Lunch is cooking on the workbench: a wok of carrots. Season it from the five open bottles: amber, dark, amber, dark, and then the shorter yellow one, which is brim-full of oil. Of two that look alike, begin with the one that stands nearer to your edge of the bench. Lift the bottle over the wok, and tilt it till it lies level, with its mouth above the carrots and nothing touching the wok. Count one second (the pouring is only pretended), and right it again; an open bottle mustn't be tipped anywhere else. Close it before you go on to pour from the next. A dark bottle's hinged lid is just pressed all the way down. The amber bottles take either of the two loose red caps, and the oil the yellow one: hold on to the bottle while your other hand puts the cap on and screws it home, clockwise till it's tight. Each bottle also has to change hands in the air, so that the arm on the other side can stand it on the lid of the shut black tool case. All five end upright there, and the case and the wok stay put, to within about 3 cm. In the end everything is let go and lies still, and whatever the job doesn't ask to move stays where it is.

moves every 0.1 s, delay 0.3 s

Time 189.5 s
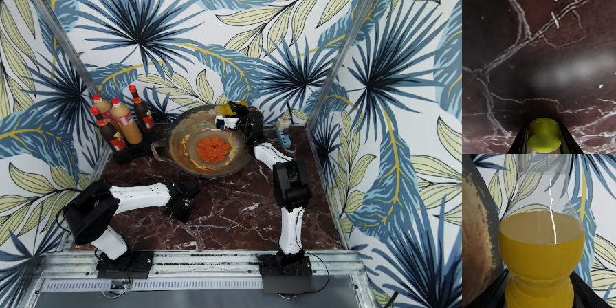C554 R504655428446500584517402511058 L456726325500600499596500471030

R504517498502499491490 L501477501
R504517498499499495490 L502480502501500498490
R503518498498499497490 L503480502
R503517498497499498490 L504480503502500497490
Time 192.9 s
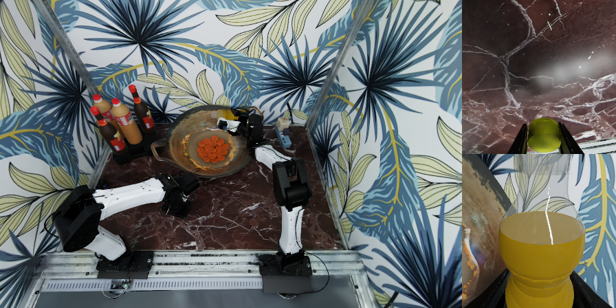C554 R505665428445509583535412533058 L456714326500600500596500470030

R491452493492502528490
R492454493491502528490
R492456493491502528490
R491457493490502528490
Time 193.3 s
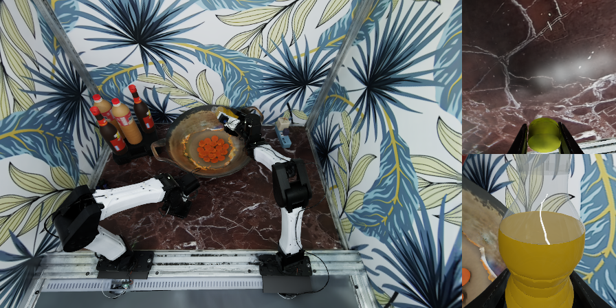C554 R502663426445510583555430545058 L456714326500600500596500470030

R491458493491502527490
R491458492491503527490
R491458491491503528490
R491458491491503528490
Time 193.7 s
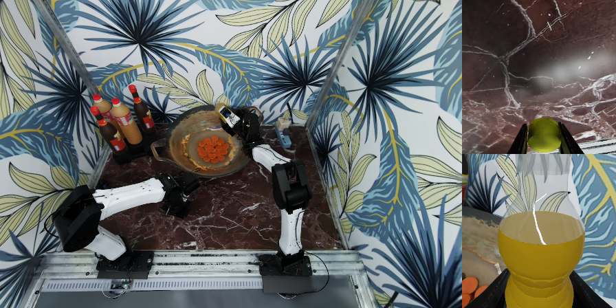C554 R500661425444510582570453553058 L456714326500600500596500470030

R488458484492504528490
R485459476493505528490
R480462466496505521490
R477467460499504515490
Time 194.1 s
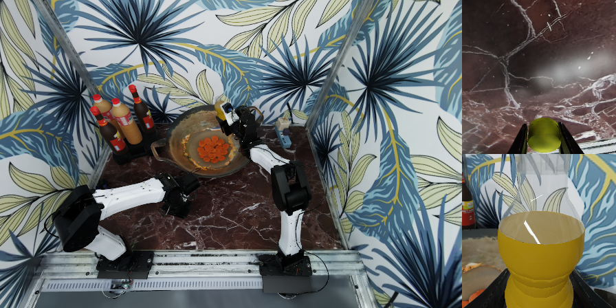C554 R497659423445509583580479556058 L456714326500600500596500470030

R477470460502504510490
R486472471504504508490
R489473472506505506490 L489493501500497500490
R489472471507505505490 L478485502501493500490
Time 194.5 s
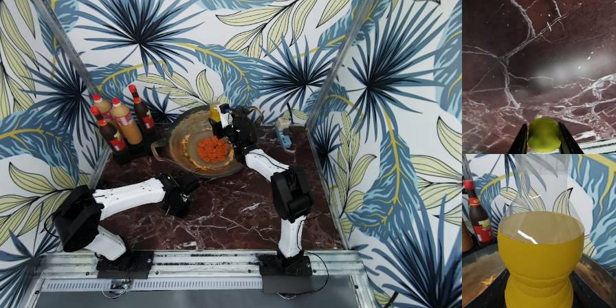C554 R489655413445509583583498555058 L456714326500600500596500470030

R486471465507505505490 L469478502502491500490
R486468470508504505490 L471482500501492502490
R485466469508503506490 L470484499500492503490
R487467469508504506490 L468486499499491503490
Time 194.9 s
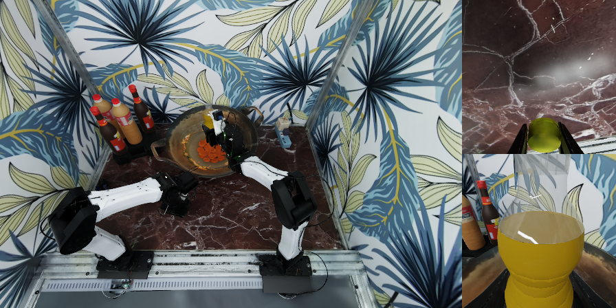C554 R483656404446511584584500554058 L454711327502600502596499474030

R486470465507505505490 L463482502501489502490
R489471471507504505490 L470484501501492502490
R488471470507504505490 L471484500501493502490
R490472470507505505490 L471484501500493502490
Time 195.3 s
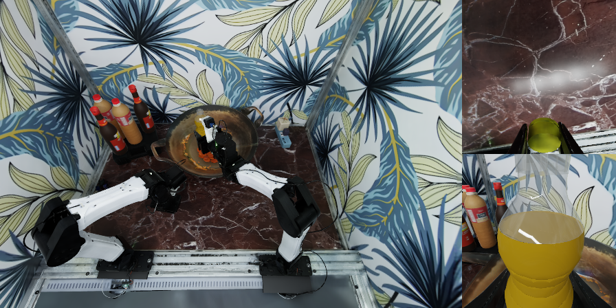C554 R476654393446510584584499554058 L447705328503600504599497484030

R487473465507506505490 L467479504501491501490
R489473471507504505490 L475481504502494501490
R489474471507504506490 L476479504502494500490
R491475471506505506490 L475478505502494500490
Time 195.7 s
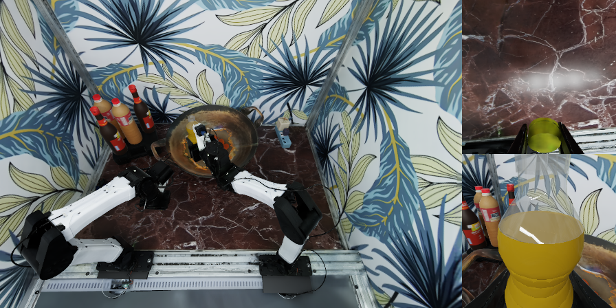C554 R469653383446509584584499554058 L438700329504600506600497494030

R490476467506506506490 L470475506503491500490
R491476471506504506490 L478479504502494500490
R490479471507504507490 L479479503502495499490
R491483472507505507490 L477479503501494499490
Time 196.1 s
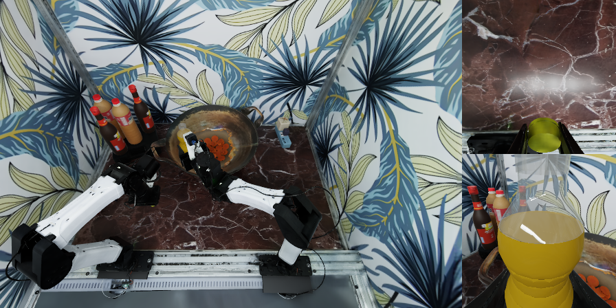C554 R463652373446508584584498554058 L430694331504599510600496504030

R488487468507506507490 L472475505502492498490
R489488473506504506490 L479479504502495499490
R489500477506504505490 L480478503502495499490
R489514482505505503490 L479478503502494498490
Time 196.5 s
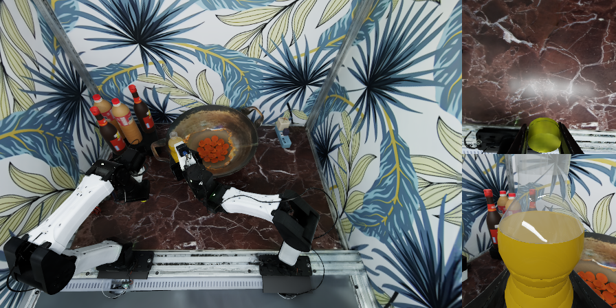C554 R457651362446504584584499554058 L422688333503599513599495514030

R486527480505505501490 L474474505502491498490
R486524483504503500490 L481480504502494499490
R489526487504502500490 L493480505501495499490
R494526494505503502490 L502481508499495499490
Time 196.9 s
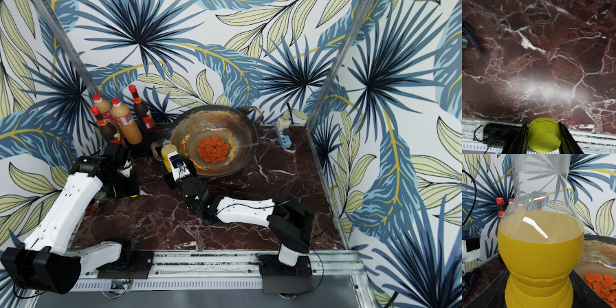C554 R453652354447498585585500553058 L414681335503599517597493524030

R496531496506504502490 L504477513500492499490
R495528495505503501490 L504482511500492499490
R496530495504502500490 L515489507498494499490
R497529497505501501490 L525494504497496499490
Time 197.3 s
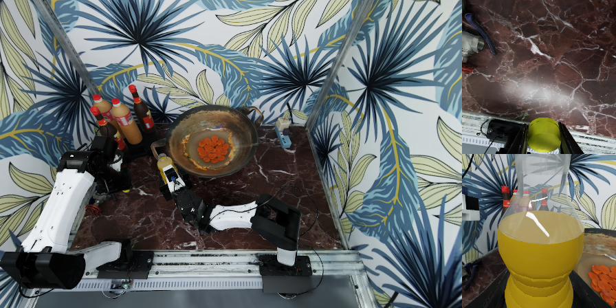C554 R449662350447497585585497553058 L411674337502598519595492530030

R498532499505502502490 L533495506497497499490
R499529499504502501490 L523497506498495500490
R500532500504502499490 L522497507498494500490
R501532501504502499490 L525497507498495501490
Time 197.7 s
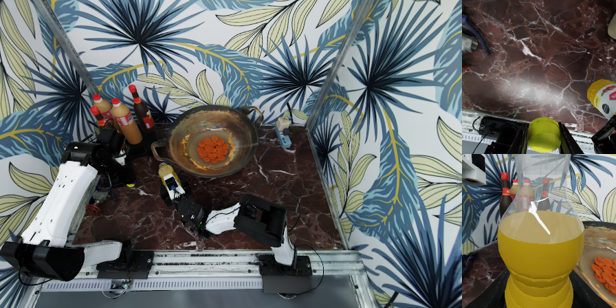C554 R447674349448496585585495552058 L418670339505598518594490531030

R501536502504502500490 L531497508497496501490
R502530502503502499490 L523498507498496501490
R502529502502502499490 L520500507498495501490
R502523502502502500490 L520500506498495501490
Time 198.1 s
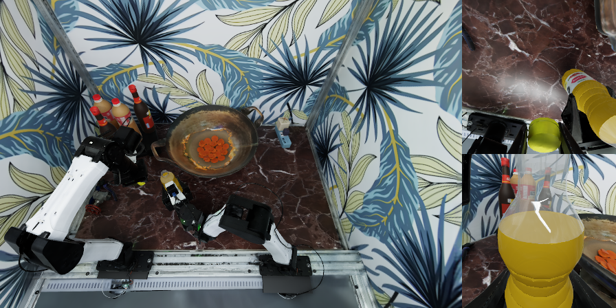C554 R446685349448495585585492551058 L428669341506599516594489532030

R502523502502502500490 L522500507498496501490
R501523502 L520501506498497501490
R501514503 L515502506498496501490
R501503503503502501490 L513502505498497501490
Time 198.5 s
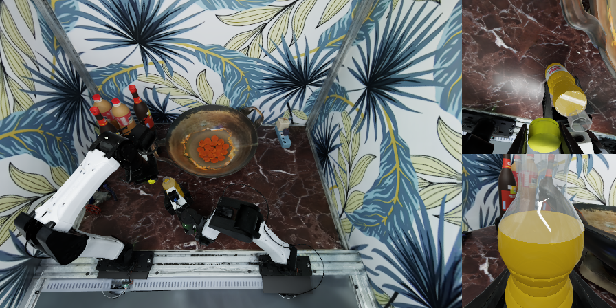C554 R446696349448497585585489552058 L436669342507599514594489533030

R501494503503502503490 L512502505498497501490
R500494503503502503490 L510502505
R500495503503501503490 L509502504498498501490
R500495503503501503490 L509502504
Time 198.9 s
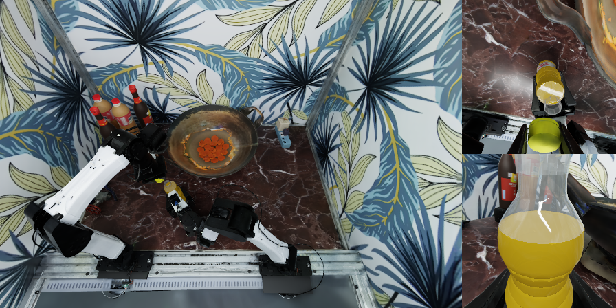C554 R447702349448499585585487552058 L442670343507599512593489534030

R501495503502501503490 L509502504
R501494501502501504490 L509502503498499500490
R501494500502501504490 L506502503
R501494500502501504490 L504501503
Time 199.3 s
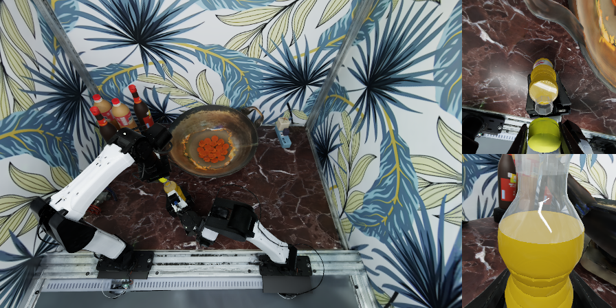C554 R446702349448498586585486551058 L445670344507599511593490535030

R501494499501500504490 L503501502
R502494499501500504490 L503500502
R502494499501500503490 L502500502
R501494499501500504490 L502500502
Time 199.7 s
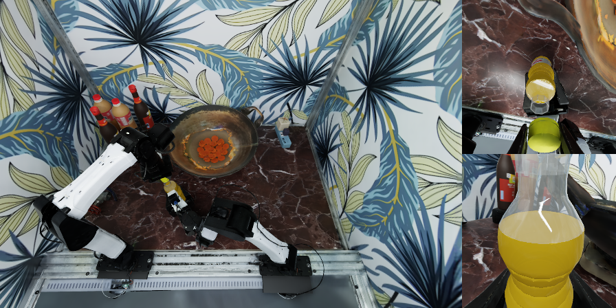C554 R446702350449497586585486550058 L446671344507599510593490535030

R502494499501500504490 L502501501
R502494500501500504490
R502494500501500503490
R502494500501500503490
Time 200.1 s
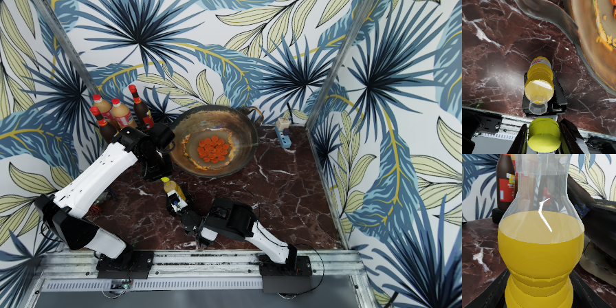C554 R446702350449497586585486550058 L446671345507599510593490536030

R501494499501500503490
R501494499501500503490
R501494499501500503490
R502494500501500503490
R502494500501500503490
R501494500501500503490
R500494499501500503490
R500494499501500503490
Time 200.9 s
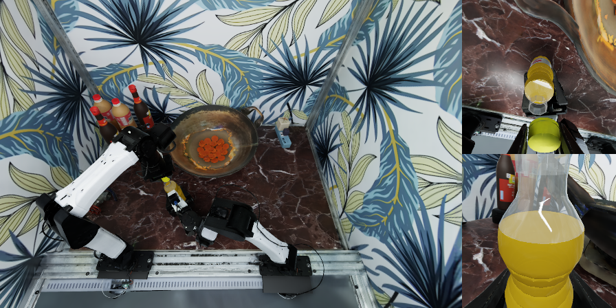C554 R447702350449497586585486550058 L447671345507599509593490536030

R501494500501500503490
R501494501501500503490
R501494500501500503490
R500494500501500503490
R500494500501500503490
R501494500501500503490
R500494500501500503490
R500494500501500503490 L498513500501500501490
R500494500501500503490 L498522500
R500494500501500503490 L497525499
R500494500501500503490 L498517502504500500490
R500494500501500503490 L500509504506500499490
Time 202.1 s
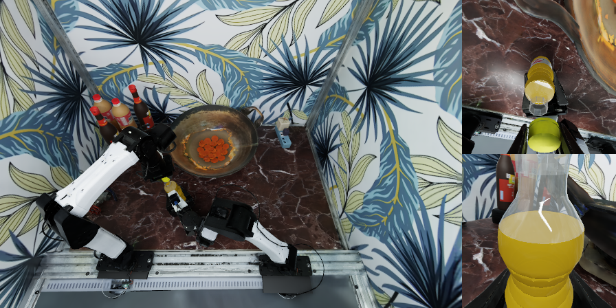C554 R447702350449497586585486550058 L447673344507599508593491536030

R500494500501500503490 L500508503505500499490
R500494500501500503490 L500510502504500499490
R500494500501500503490 L500511502503500499490
R500494500501500503490 L499512502
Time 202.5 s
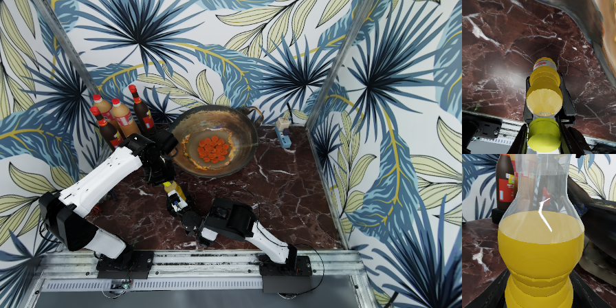C554 R447702350449497586585486550058 L446679344505600508593492536030

R500494500 L499514502
R500494500 L498515501
R499494499501496502490 L499515500500508502490
R497494498501493502490 L499516500500517503490
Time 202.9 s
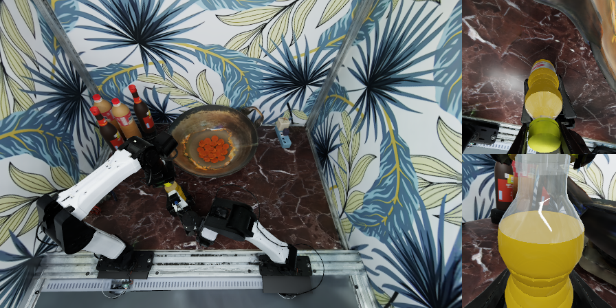C554 R447702350450497586586486549058 L447680345507599511593490536030

R496494497501490501490 L498517500500524505490
R495494495501488501490 L497517499500529506490
R495494494501487500490 L496517498500531506490
R494494493500487500490 L496517497500532507490
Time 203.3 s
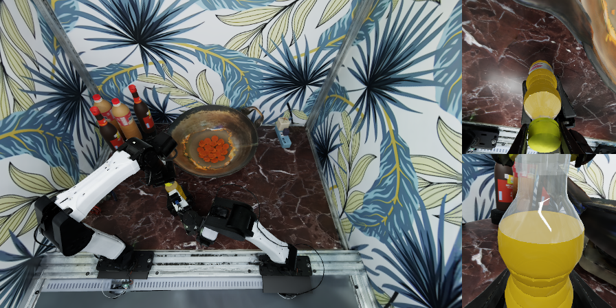C554 R447702351449497586585487551058 L447680345509599513595488529030

R494495493500487499490 L496517497499533507490
R494495493500487499490 L496517496499533507490
R494495493500487499490 L496516496499532507490
R494495493499487499490 L496515496499532506490
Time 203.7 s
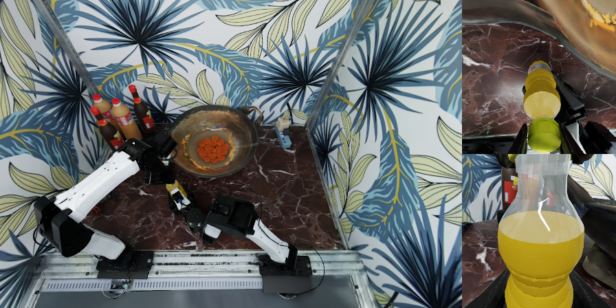C554 R448702351442497582581488557058 L448680346510598515599489502030

R495495493499487499490 L496514496499532506490
R494495492499487499490 L497513496499532506490
R494496492498487499490 L498512496499532506490
R495496492498487499490 L498512497499532505490
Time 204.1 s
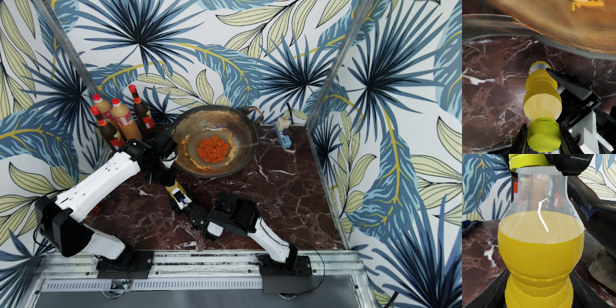C554 R447702351435497576576487564058 L448681346510599514596495472030

R495496492498487499490 L497512497499532505490
R494496492498487499490 L498512497499532505490
R494496492498487499490 L498512496499532505490
R494496492498486499490 L498512496499533505490
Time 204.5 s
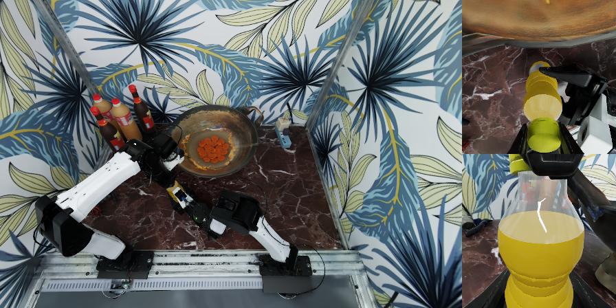C554 R447702350429498570570487571058 L448682346510599513584499446030

R494496491498486499490 L498512496499533504490
R494496491497486499490 L498512496499534504490
R494496490497486499490 L499512495498535504490
R494497489497485499490 L499512494498537504490
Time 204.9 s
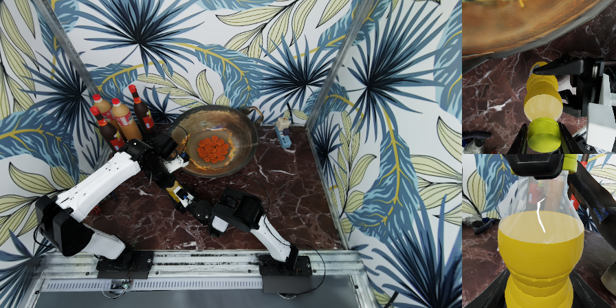C554 R447702350423499564564487576058 L448682346510599514566504425030

R500500500500500500490 L500500500500500500490
R500500500500500500490 L500500500500500500490
hold
hold
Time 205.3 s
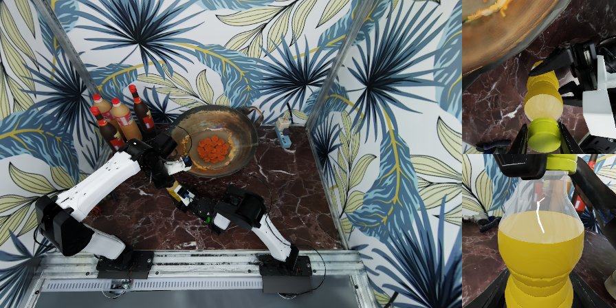C554 R447702351419500559559485580058 L448682346510599514547508412030

hold
L499500501500499500514
L500500501500499500506
L500500501500499500505
hold
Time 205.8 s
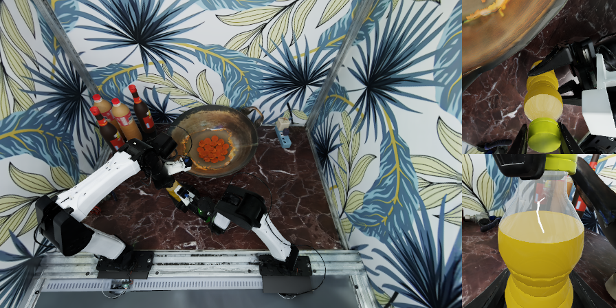C554 R447702351419500559558485580058 L447682346510599514547507412030

hold
hold
hold
L500500501
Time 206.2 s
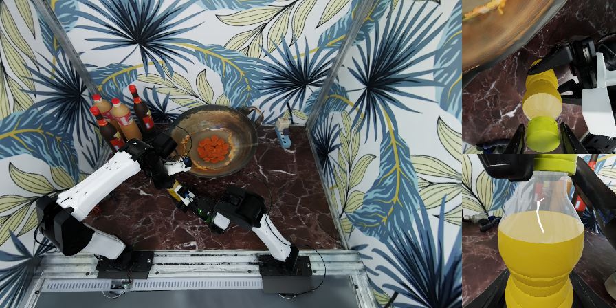C554 R447702351419500559559485580058 L447682346509599513548507412036

L500501500
L500501500500500500464
L500501500500500500464
L500502499500500500471
L500502499500500500471
L500502499500500500471
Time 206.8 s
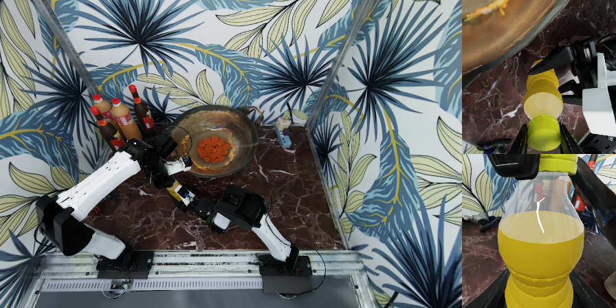C554 R447702351420500560559486579058 L447682346509599513548507413030

L500503500500508501490
L500504499501516502490
L500504499502523503490
L501504499502528503490
L500504498501524503490
R498500498 L499504497500518503490
R498500498 L499504497500513502490
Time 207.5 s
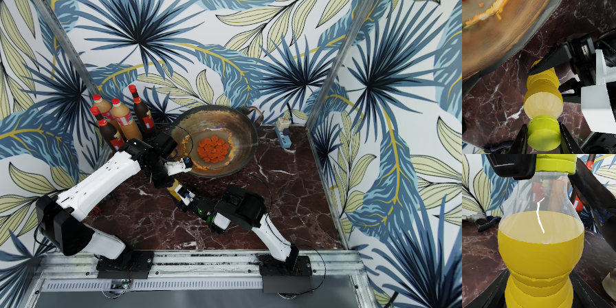C554 R447702351421500561560485578058 L447682346509599514540509409030

R498500498 L499504497499510502490
R498499498 L499504497499509502490
R498500498 L499504496499508501490
R498500498 L499504497499506501490
